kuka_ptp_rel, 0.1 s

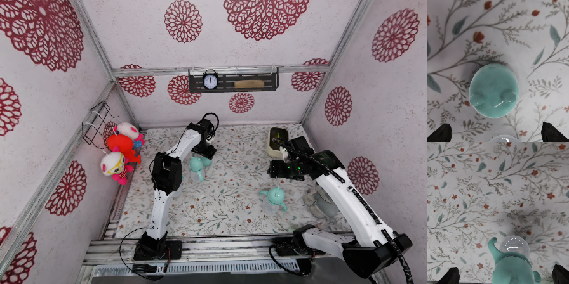R joints 18 67 76 -75 -1 24, 233 -220 241, 39 14 -91, -5 -98 -18, 82. L joints -24 133 120 -67 1 6, 449 100 88, 17 -10 -98, -50 -86 0, 82. Camera -138 54 895, 64 0 -76, -3 -100 -2

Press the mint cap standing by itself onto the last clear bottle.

R: GRIP(82.6)
L: PTP_REL {A1 0.10, A2 0.61, A3 -1.81, A4 2.82, A5 0.02, A6 0.09}
L: GRIP(82.9)
